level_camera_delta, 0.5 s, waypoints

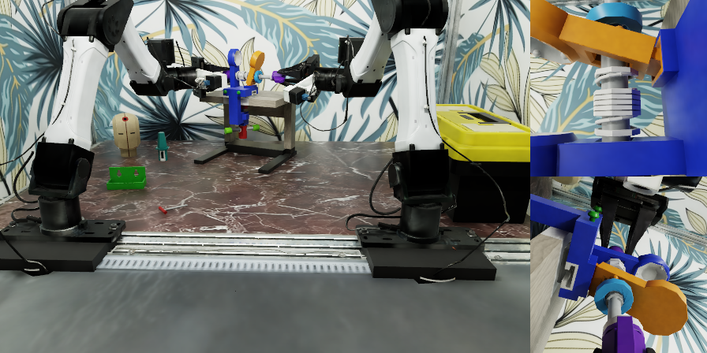R 46 111 1107, -91 -1 42, -12 -95 -29, 24. L -104 115 1183, 89 -2 46, 1 100 3, 26. Camera 354, 0 32 95, 100 0 0

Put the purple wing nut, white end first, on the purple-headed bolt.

R503502504499501500476 L506500497497502501489
